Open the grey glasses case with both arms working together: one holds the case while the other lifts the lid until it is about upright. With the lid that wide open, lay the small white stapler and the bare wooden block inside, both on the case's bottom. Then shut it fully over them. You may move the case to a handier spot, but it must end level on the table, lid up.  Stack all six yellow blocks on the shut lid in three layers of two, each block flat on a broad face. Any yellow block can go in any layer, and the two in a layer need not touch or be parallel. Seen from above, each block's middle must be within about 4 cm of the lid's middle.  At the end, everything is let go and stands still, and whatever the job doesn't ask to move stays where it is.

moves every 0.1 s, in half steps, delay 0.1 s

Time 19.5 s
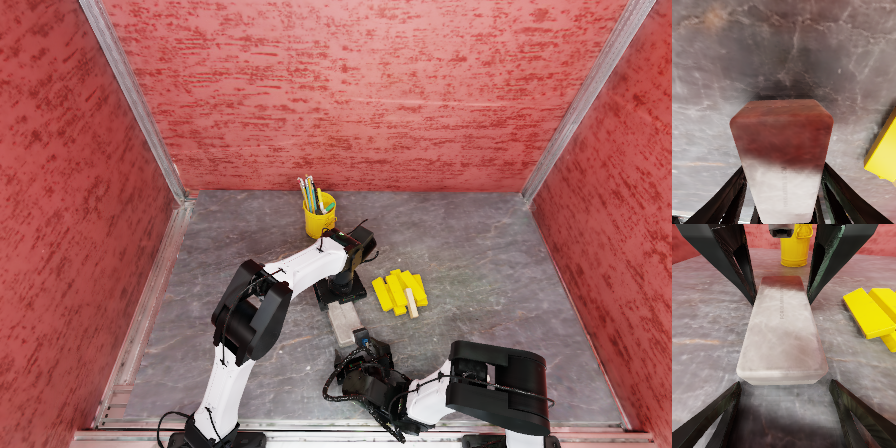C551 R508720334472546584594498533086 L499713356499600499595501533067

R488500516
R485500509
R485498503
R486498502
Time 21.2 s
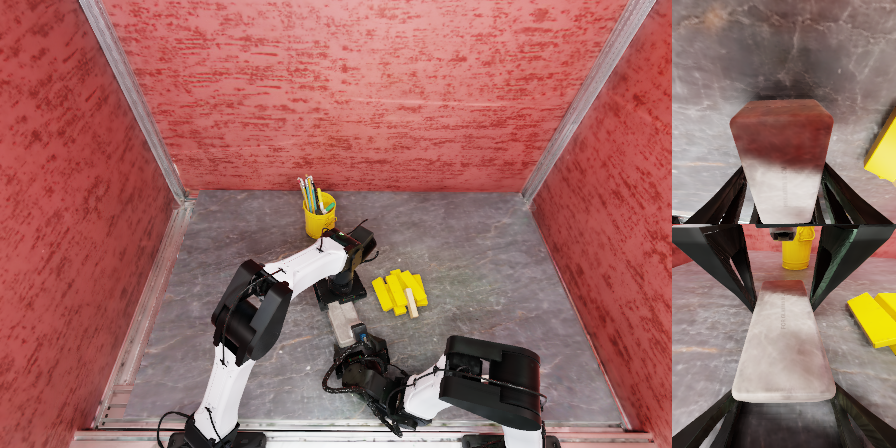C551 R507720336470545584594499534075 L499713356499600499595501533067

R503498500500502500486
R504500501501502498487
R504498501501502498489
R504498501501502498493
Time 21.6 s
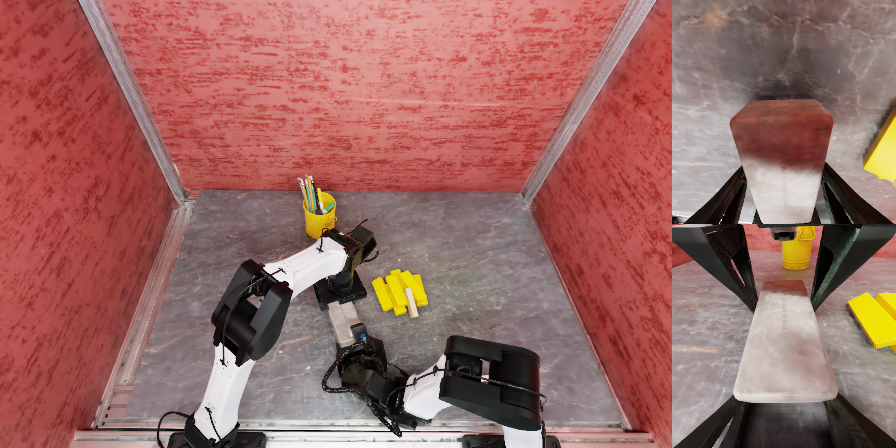C551 R506720336470546584594499534067 L499713356499600499595501533067

R504500501501502498493
R504498501501502498493 L500496500503498490490
R505500504 L498494499506498479490
R504500501 L501490498509498472490
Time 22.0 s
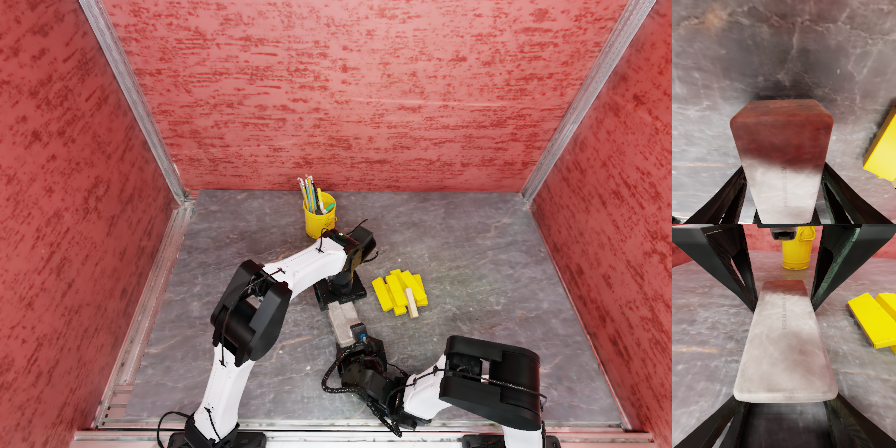C551 R506720336470545584594498534067 L499713356501600500594499533067

R504500501 L500490500508500466490
R504500501 L503488500508502463490
R504500501 L503488500509502462490
R504500501 L502486501509502459490
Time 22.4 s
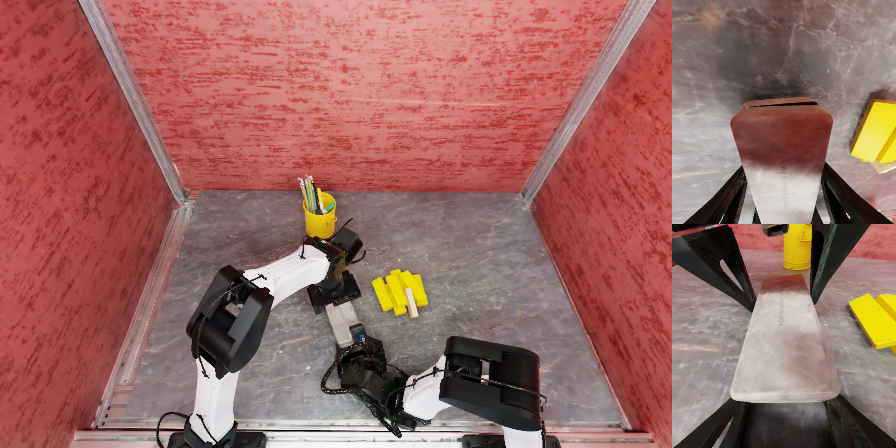C551 R506720336470545584594498535067 L498712355517598506593482533066

R504500501 L502486501510502457490
R506500502 L500486500513502454490
R504500501 L500484500514502453490
R506500502 L500484500513502450490
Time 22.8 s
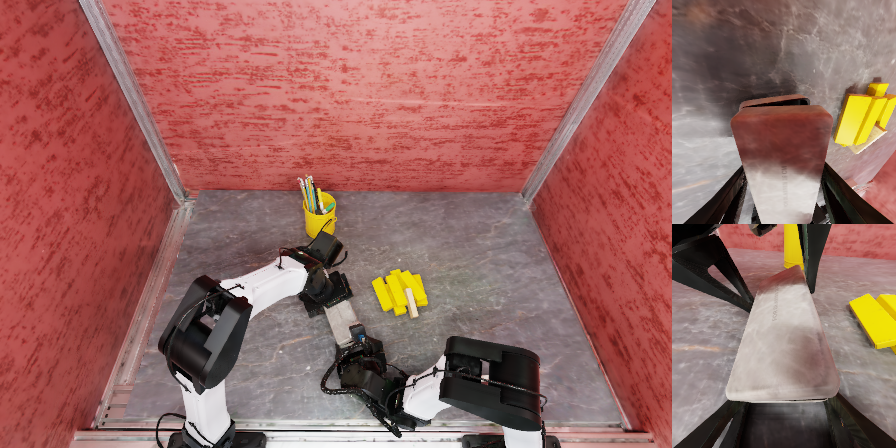C551 R506720335470546584594498535067 L497710355539591514586458531066

R508500503 L502484501513504450490
R508500503 L499484502515504448490
R508500503 L499484502516504447490
R508500503 L497484500517504448490
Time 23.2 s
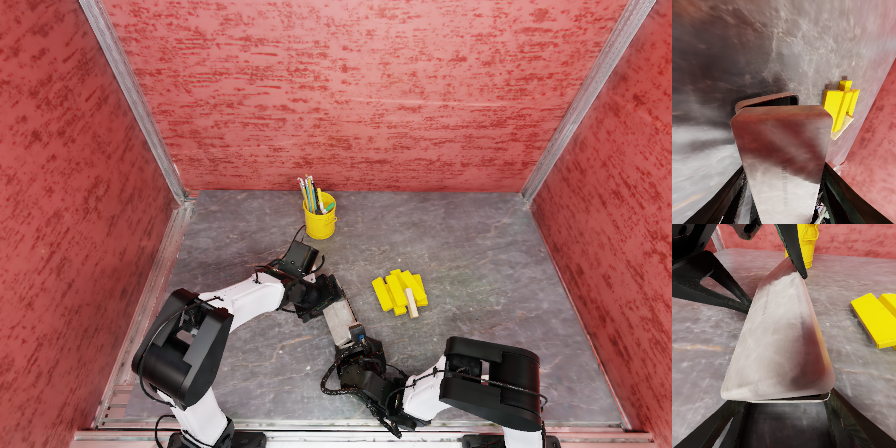C551 R506720335469546583594499535067 L495708354560578521573437527066

R508500503 L497484500517504448490
R506500505 L497486500517504448490
R506500505 L496486499517504448490
R506500505 L496486499518504451490
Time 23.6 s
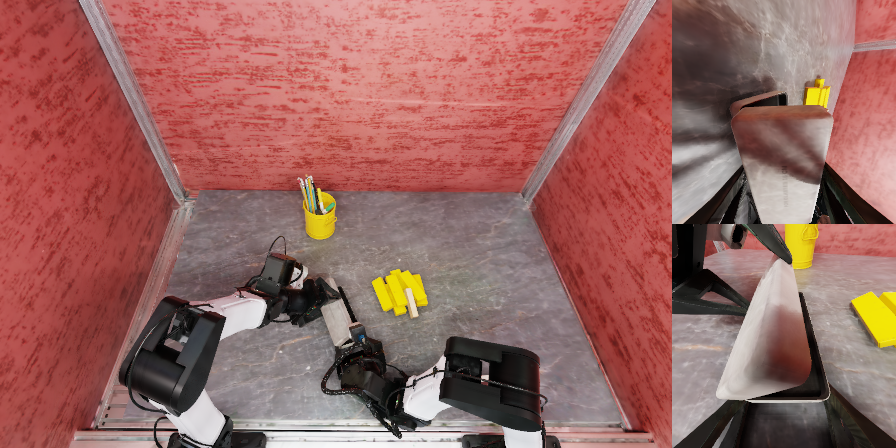C551 R506720335469546583594499535067 L494708354574561526557421523066

R508500506 L496486499517504452490
R509498505 L497488500517506452490
R509498505 L497488500518506453490
R508498506 L498488499517506455490
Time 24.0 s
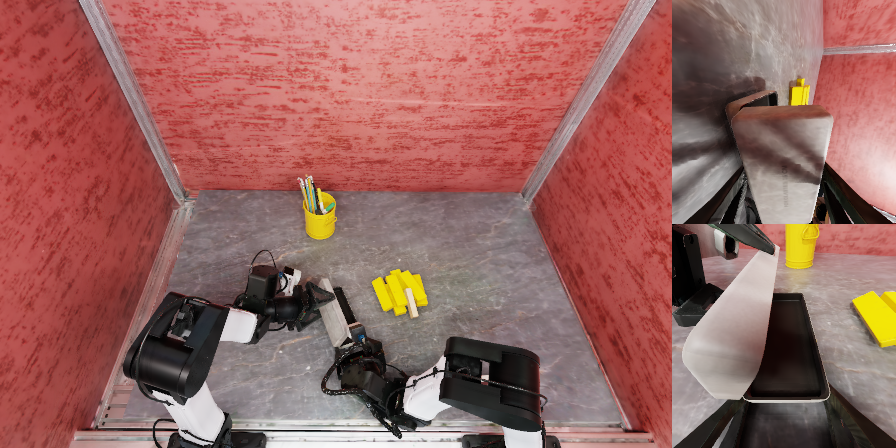C551 R506720335469546583594500535067 L492707353587539531536408517066

R506498505 L497486498517506458490
R505498504 L495488496518504461490
R503498502 L494488495516504462490
L494486495514504473490
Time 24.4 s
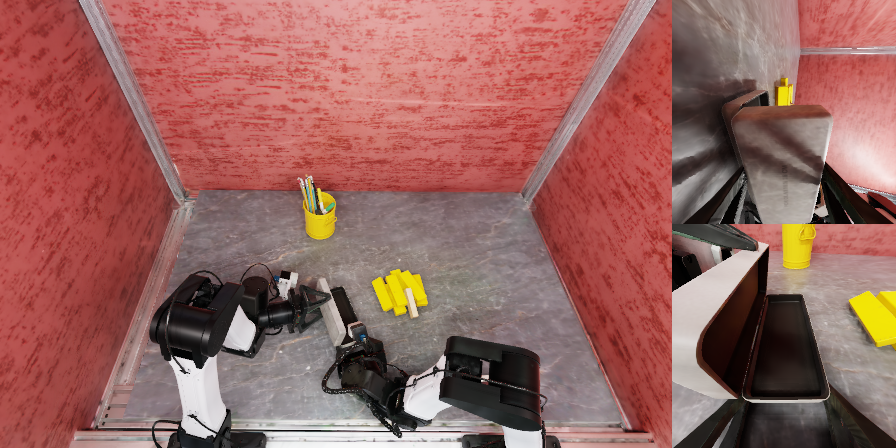C551 R506720336470546584594500534067 L491707354592520532517402511066

L496486495511504483490
L496486495510502490490
L498486496508504493490
L498488496508504493490
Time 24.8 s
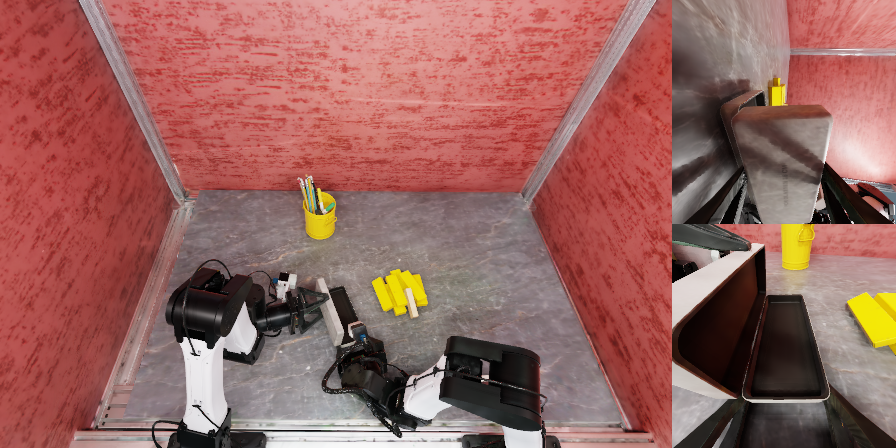C551 R506720336470545584594499534067 L491707354593515533512401509066

L498490496506504495490
L498490496506504495490
L499490494505504496490
L499492494505504496490
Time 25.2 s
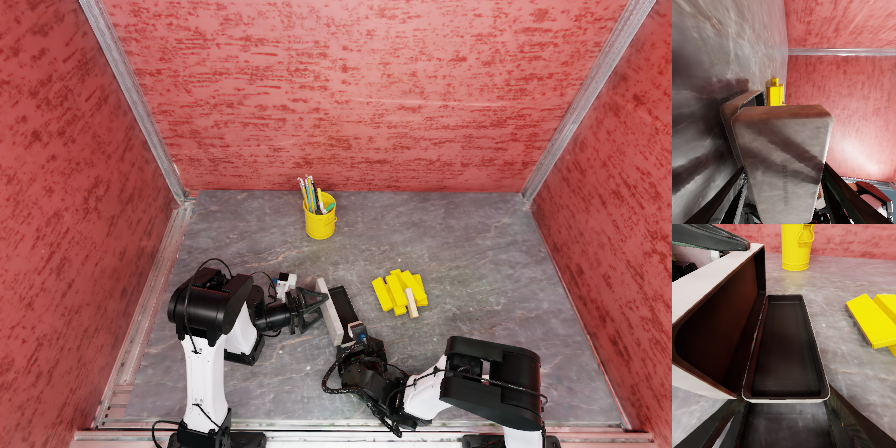C551 R506719336470545584594499534067 L491707354593513533511401508066

R501504498 L501494496
R501506498 L501496496
R501506498 L501496496
R501506498 L504496495
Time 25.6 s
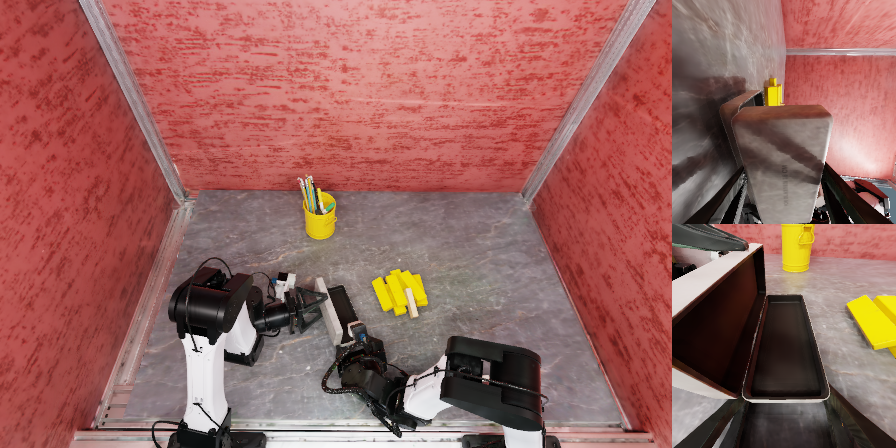C551 R506719336470544584594499534067 L491706354594512533510401507066

R501506498 L504498495
R501506498 L504498495
R501506498498500499507 L502498497502502501517
R501506498 L504498495502502501517
